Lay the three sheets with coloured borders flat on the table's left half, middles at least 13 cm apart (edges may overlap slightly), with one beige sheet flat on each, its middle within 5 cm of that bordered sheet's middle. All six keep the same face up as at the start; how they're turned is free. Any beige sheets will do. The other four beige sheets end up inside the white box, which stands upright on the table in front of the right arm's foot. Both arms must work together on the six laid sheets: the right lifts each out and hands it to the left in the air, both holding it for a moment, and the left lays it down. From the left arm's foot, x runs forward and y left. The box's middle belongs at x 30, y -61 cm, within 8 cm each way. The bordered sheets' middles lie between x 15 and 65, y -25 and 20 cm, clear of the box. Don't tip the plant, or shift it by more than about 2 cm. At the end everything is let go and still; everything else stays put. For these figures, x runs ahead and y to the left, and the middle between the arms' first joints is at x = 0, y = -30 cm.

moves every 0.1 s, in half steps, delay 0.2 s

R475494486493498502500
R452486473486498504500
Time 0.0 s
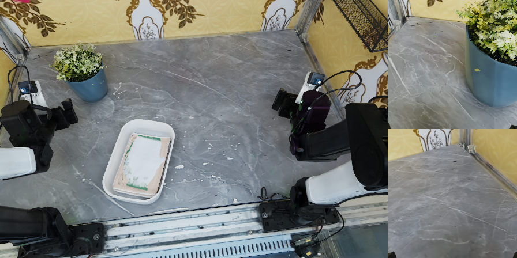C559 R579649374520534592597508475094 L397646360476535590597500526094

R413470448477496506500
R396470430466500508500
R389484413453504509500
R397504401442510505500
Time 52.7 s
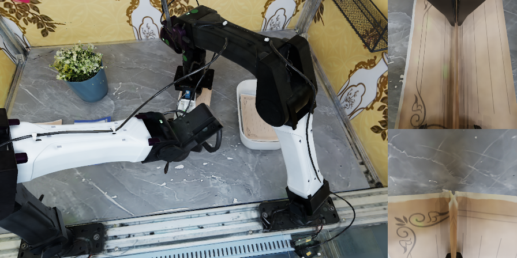C559 R499648364500600497599499484002 L496644337506572569599506485036

L500504500496502499482
L500504500498502499489
L497504501498500499483
L497504501498500499488
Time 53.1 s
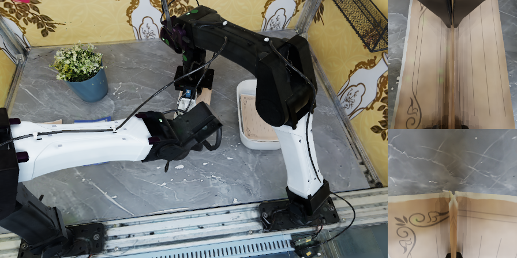C559 R499648364500600497599499484002 L496644337508573568599505484015

L496504501
L496504501
L496504501
L496504499
L496504499
L496504499
R501500498500498500540 L496504499
R500498500500498500540 L496504499
R500498500500498500540
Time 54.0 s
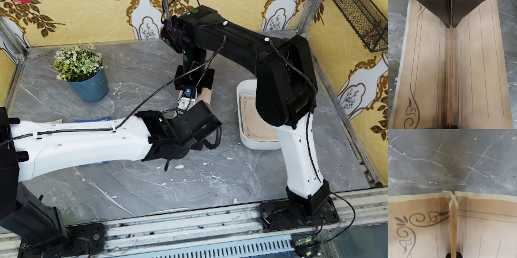C559 R499648365500600497599499483009 L497644338509573568599504483002

R500498500500498500524 L501500496
R499484502500500500515 L501512496
R499468502 L501528496
R529474507500498500500 L475528492502496501499
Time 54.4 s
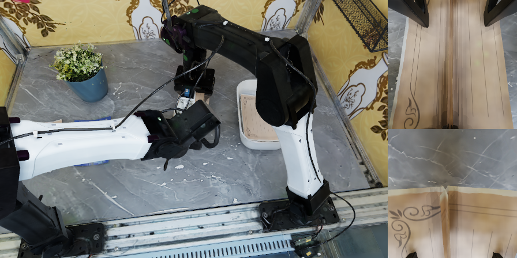C559 R500647364501600496599499484062 L496644338508574567599504484002

R560492508499496497500 L450520491503494499499
R616508511497492497500 L404510487505488497499
R650498523502488501500 L372490488509482492499
R665484536507484504500 L355480489512478487499
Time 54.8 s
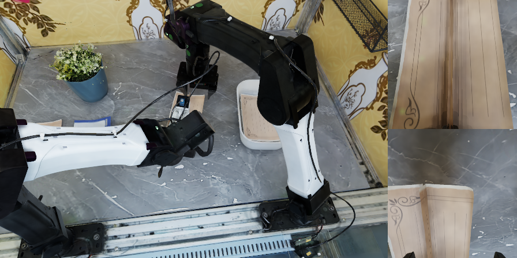C559 R504646365502600494599497485063 L489652335504576565598508485003

R660480543512480508500 L353484488514480490499
R655488540511476505500 L352492486513480493499
R655498535509474505500 L350498485510482495499
R625498528508474502500 L350500483510484495499
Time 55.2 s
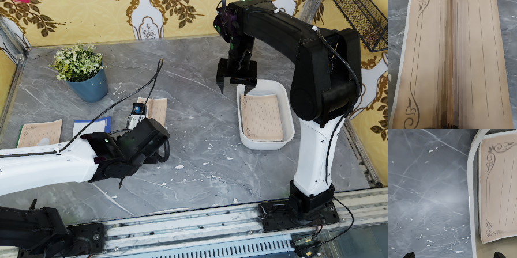C559 R532646370501600493599498486063 L463653331497574567600506497002

R596496521508476502500 L351502481508486496499
R548492513508480500500 L365518482506492500499
R517492505508484500500 L378534481504496501499
R502492501506490500500 L426554483499506504499
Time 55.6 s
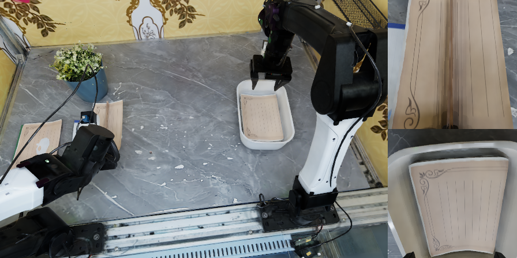C559 R554647374500600493600500492063 L434655328489571569599502514002

R503492499506494500500 L470552497501516503499
R503490499506498500500 L507536511504522499499
R503492499506498500500 L514518521511516497499
R502490501 L513504525513510498499
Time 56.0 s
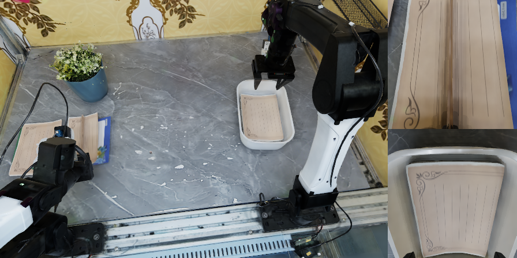C559 R554647374500600493600500498063 L419665323484574565598504519003

R501494503 L513504525515508498499
L511500520511506497499
L510496516509504497499
L509492511507504498499
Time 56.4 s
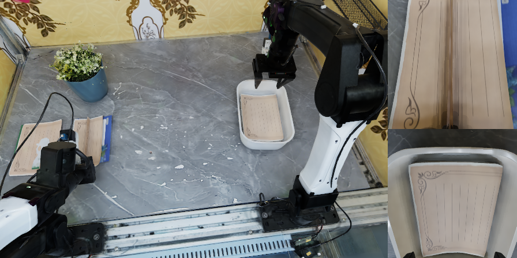C559 R555645374500600496600500498063 L419669324487573567599504515002

L507492511507504498499
L508492509507504498499
L508492509505504497499
L506490508
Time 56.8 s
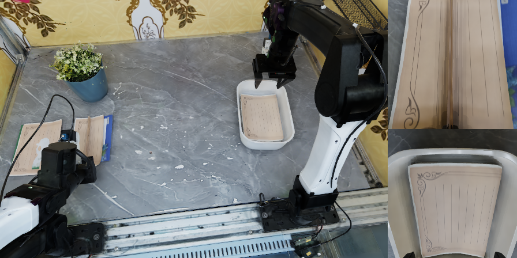C559 R555645375500600496600500498063 L420670324488572568599503514002

L504490508
L502492507
L500492506
L500494506
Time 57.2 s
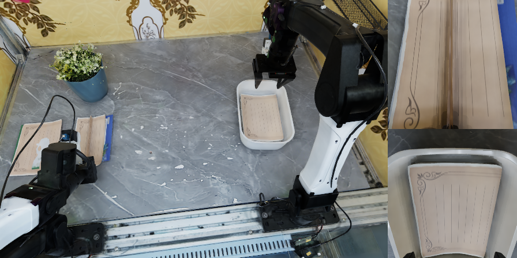C559 R555645375500600496600500498063 L420669325489572569599503513002

L499494504
L499494504
L499494504
hold
hold
L499496504
L499496502
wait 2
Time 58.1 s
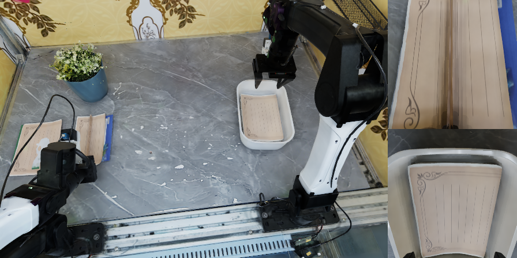C559 R555645375500600496600500498063 L420669325490571569599502513002

hold
hold
hold
hold
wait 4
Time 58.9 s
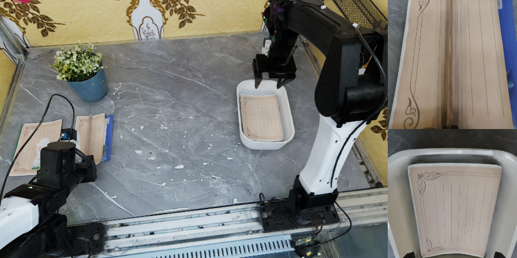C559 R555645375500600496600500498063 L420669325489571569599502513002

hold
hold
R500526500 L502500501500500500535
R500552500 L502500501502500501535
R499594504 L500468500502498501522
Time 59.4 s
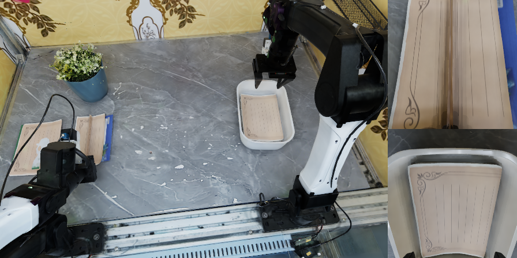C559 R555646374500600496600500498063 L420669325489572569599502513008

R498620514 L498436499
R495614522506500502500 L501388482
R494602527508500502500 L500372454495498503500
R494580525510500503500 L496404432484498504500
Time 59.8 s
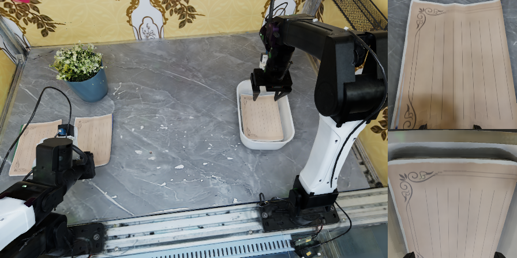C559 R555659371501600492600499498063 L421660327490568573599501512036

R495566517510500503500 L488444425475494507500
R496546513506500502500 L483504438470492508500
R496530513 L483526455475492507500
R496522513502500501493 L484528472484492505500
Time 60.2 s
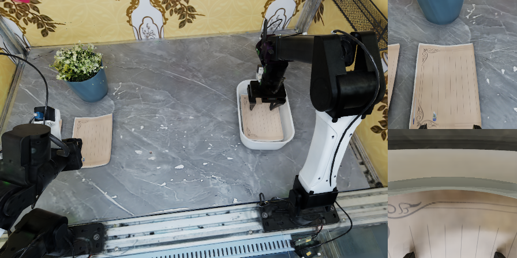C559 R555670372500600495600500498063 L423638323493564576599499510036

R496522511502500501493 L488516484492494504500
R497522510502500501485 L490508493497494503500
R496522507500500500489 L493506496
R496522505498500499483 L494506498
